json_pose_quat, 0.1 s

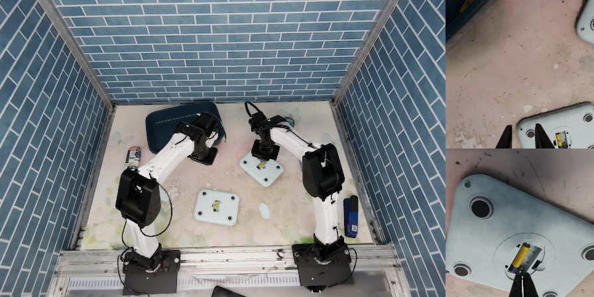R 378 -137 54, 0 0 -100, -38 -92 0, 0. L 347 98 127, 15 -15 -98, -44 -90 7, 18. Camera -112 43 980, 51 -1 -86, -4 -100 -1
{"right": {"position": [0.378, -0.137, 0.054], "rotation": [0.001, -0.981, 0.196, 0.000], "gripper": 0.000}, "left": {"position": [0.347, 0.098, 0.127], "rotation": [0.058, 0.970, -0.220, 0.090], "gripper": 0.018}}

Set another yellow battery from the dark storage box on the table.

{"right": {"position": [0.377, -0.137, 0.054]}, "left": {"position": [0.396, 0.086, 0.130], "rotation": [0.094, 0.920, -0.355, 0.139], "gripper": 0.019}}
